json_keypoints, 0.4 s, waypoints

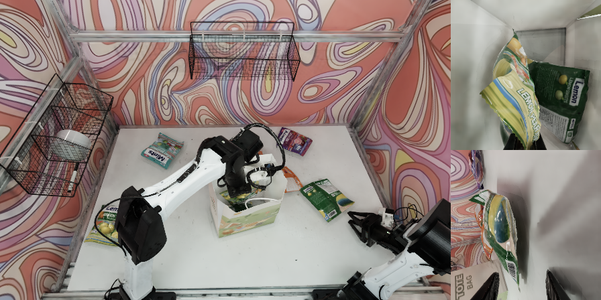R 257 -398 26, 75 48 -45, -37 -24 -90, 40. L 293 5 182, 17 -20 -97, -97 -22 -12, 11. Camera -124 60 880, 64 -1 -77, -2 -100 0
{"right": {"points": [166.9, -455.4, 79.9, 268.6, -390.4, 53.1, 246.2, -404.8, -0.3]}, "left": {"points": [273.2, 28.9, 298.1, 278.1, 1.9, 180.3, 308.0, 8.5, 184.0]}}

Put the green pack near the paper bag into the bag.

{"right": {"points": [171.1, -453.7, 79.9, 272.2, -388.4, 51.4, 249.3, -403.4, -1.8]}, "left": {"points": [273.1, 28.8, 298.1, 269.7, -0.2, 179.3, 315.8, 10.0, 185.0]}}
